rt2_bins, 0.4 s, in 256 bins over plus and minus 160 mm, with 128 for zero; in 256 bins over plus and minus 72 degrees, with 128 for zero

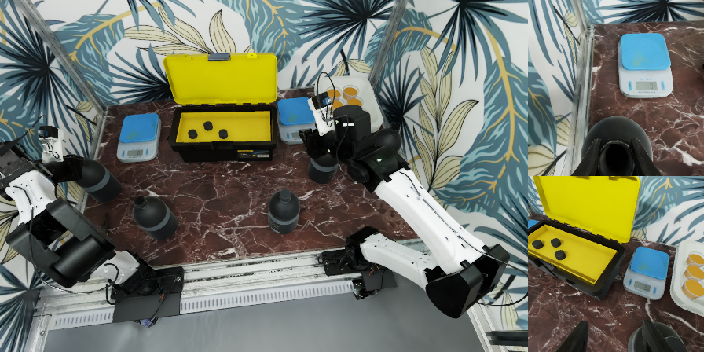R 289 -188 278, 82 32 -47, 37 -93 1, 46. L 326 485 188, 76 -1 -65, -2 -100 0, 24. Camera -181 -28 852, 51 -4 -86, -10 -99 -2

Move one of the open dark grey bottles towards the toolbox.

0 128 128 128 128 128 128 123 127 128 161 128 128 128 244
